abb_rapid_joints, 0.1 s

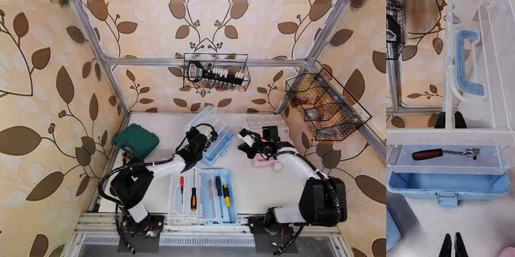R joints 4 82 55 -29 -34 -38, 344 -190 145, 44 59 -68, 79 -61 -2, 0. L joints -46 96 58 23 -49 65, 408 65 221, 98 7 -18, -16 -22 -96, 7. Camera -130 60 882, 64 1 -77, 1 -100 0
T_ROB_R: MoveAbsJ [3.5,82.1,55.5,-28.6,-34.0,-37.8], vmax, fine, tool0;
T_ROB_R: g_MoveTo 0.0;
T_ROB_L: MoveAbsJ [-46.3,96.4,57.6,22.7,-49.2,65.4], vmax, fine, tool0;
T_ROB_L: g_MoveTo 7.0;

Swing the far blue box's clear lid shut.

T_ROB_L: MoveAbsJ [-51.2,101.0,53.0,42.2,-57.3,83.6], vmax, fine, tool0;
T_ROB_L: g_MoveTo 0.0;
